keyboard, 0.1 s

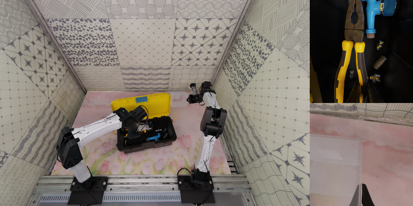R 266 783 676, -42 76 50, 90 27 35, 4. L -117 747 368, 9 98 15, 25 13 -96, 13. Camera 884, 0 77 63, 100 0 0

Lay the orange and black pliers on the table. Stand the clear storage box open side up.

R> a1 r1 x4 L> d1 r2 w1 x13
